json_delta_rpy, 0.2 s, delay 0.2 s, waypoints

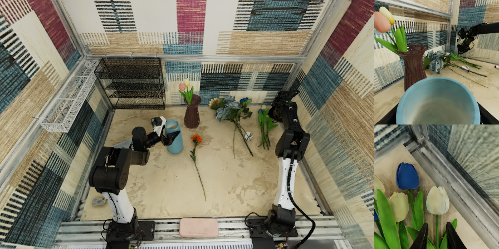R 596 -510 48, 41 -33 -85, -65 -76 -2, 24. L 423 126 189, 57 -82 0, -82 -57 1, 77. Camera -115 65 884, 62 -1 -78, -2 -100 0

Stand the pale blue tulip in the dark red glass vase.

{"right": {"position": {"x": -2.4, "y": 2.6, "z": -27.1}, "rotation": {"roll": 1.5, "pitch": 2.5, "yaw": 1.0}, "grip": 0.24}, "left": {"position": {"x": -0.2, "y": 0.6, "z": 0.0}, "rotation": {"roll": 0.2, "pitch": 0.3, "yaw": 0.5}, "grip": 0.38}}
